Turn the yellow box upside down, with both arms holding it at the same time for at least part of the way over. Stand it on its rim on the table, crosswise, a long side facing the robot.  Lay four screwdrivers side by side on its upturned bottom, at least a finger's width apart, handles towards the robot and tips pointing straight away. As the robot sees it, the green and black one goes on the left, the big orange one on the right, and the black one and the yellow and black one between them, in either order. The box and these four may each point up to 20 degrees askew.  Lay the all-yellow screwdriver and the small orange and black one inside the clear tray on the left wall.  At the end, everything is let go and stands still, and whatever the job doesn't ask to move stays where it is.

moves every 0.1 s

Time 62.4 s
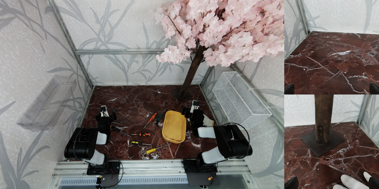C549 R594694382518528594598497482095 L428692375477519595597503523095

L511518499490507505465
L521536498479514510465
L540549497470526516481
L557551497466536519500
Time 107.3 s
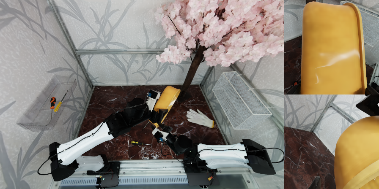C549 R515658330434496575562440551034 L525627339577530556563477426077

R505514504499503495500 L500500497
R508515506498506493500 L500500498
R514513499499507493500
R521512490499507493500
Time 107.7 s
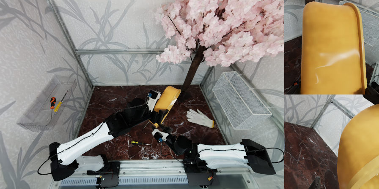C549 R517661330435499576560438551034 L525627339577530556562478425077

R524510476499502494500
R524508466498497496500
R522507476495495496500
R520509488493495496500
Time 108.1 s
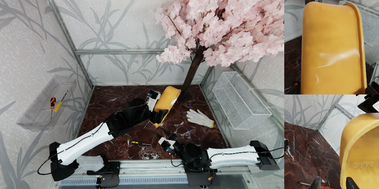C549 R523659319430498571558439555034 L525627339577530556562478425077

R526500510488499498516
R531491523484500501516
R544481531478504505509 L498502500501500502490
R552475528474504509500 L496504501502499504490
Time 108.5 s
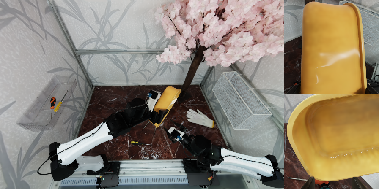C549 R536651329436501577566450556049 L525627339578530556562479425077

R560483521466507511500 L497506502506499509490
R563496516458509512500 L498507502510498514490
R562506511450514518500 L509507496517500520490
R559510508444518525500 L519506491522502524490
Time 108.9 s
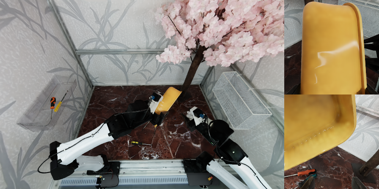C549 R562641341456516588586479547049 L527627337575531558562494422077

R547516509440519534500 L530520485525504528490
R540520511439521541500 L534536482527504532490
R532523513440522547500 L533550481529504534490
R528522514442524549500 L532555482530504533490
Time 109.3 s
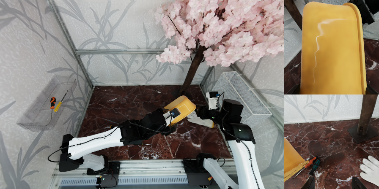C549 R581643351470551580594531516049 L539635327573536558550531419077

R520527519442524546500 L529559484531504531490
R515532524442524542500 L528559485531503529490
R494545526441518530500 L527558485532503526490
R478553526441512519500 L526558485531504524490
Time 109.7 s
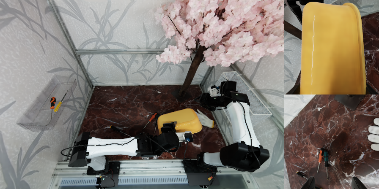C549 R587655367460578549575558468049 L549654318568539562528565429077

R456554514447502506500 L523559486530504521490
R445554504452495495500 L522560486528503518490
R438551487459490486500 L516566488523502516490
R437546480465486480500 L512571490519502514490
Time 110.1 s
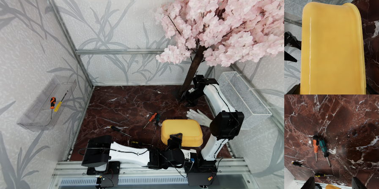C549 R566674374460591507581539456049 L556675311566537566507584446077

R441539473472484479500 L504569496514500513490
R447534471478484479500 L499565500510499511490
R466523472484488483500 L496547503506498507490
R480514476488492486500 L494534504504497505490
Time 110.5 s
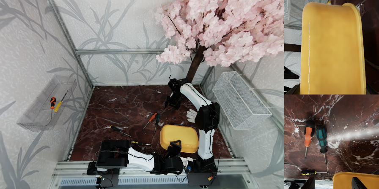C549 R544685369475596485593520470049 L557694309564538567495589454076

R496504482491497490500 L495520505502497503490
R507499487493501492500 L496513505502497502490
R510498488493502493500 L495513504501497503490
R509498488493502494500 L493515504501497504490
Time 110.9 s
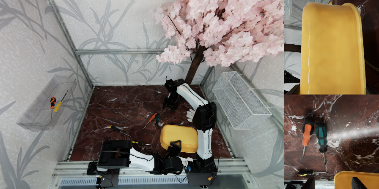C549 R543686369479596484594516471049 L558693309565536567497589455076

R509498488493501495500 L493517504501497505490
R508498488493501495500 L493517504501497505490
R507499489494501495500 L493516504501497505490
R506500490494501496500 L494511503500498504490
